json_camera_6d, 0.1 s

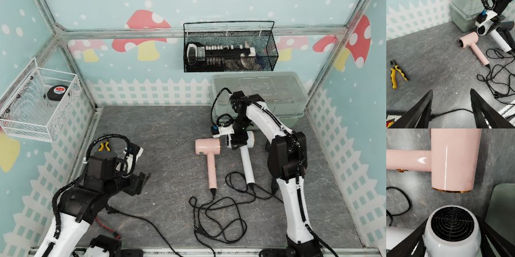R 173 54 996, -16 60 78, -10 -80 60, 72. L -180 144 746, 34 -10 93, 89 36 -29, 64. Camera 893, 0 -62 -78
{"right": {"position": [0.173, 0.054, 0.996], "rotation": [-0.982, -0.022, -0.189, -0.096, -0.798, 0.595], "gripper": 0.072}, "left": {"position": [-0.180, 0.144, 0.746], "rotation": [0.307, -0.928, -0.209, 0.887, 0.359, -0.290], "gripper": 0.064}}

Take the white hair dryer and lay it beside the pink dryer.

{"right": {"position": [0.184, 0.071, 1.015], "rotation": [-0.986, 0.001, -0.167, -0.107, -0.771, 0.627], "gripper": 0.031}, "left": {"position": [-0.180, 0.144, 0.746], "rotation": [0.306, -0.928, -0.211, 0.887, 0.359, -0.291], "gripper": 0.065}}
